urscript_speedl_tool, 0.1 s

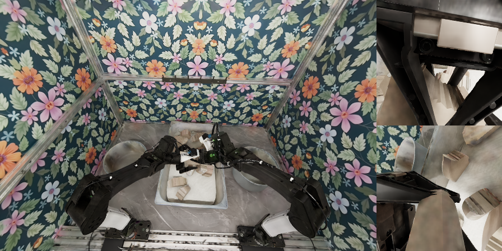R 44 657 395, -75 61 24, 66 69 31, 37. L 36 671 399, 83 50 24, 12 27 -96, 82. Camera 865, 1 72 69, 100 -1 0

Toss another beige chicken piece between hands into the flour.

speedl(in_tool([0.000, 0.000, 0.000, 0.00, 0.00, 0.00]), a=5) # right
rq_move(155) # right
speedl(in_tool([0.000, 0.000, 0.000, 0.00, 0.00, 0.00]), a=5) # left
rq_move(29) # left
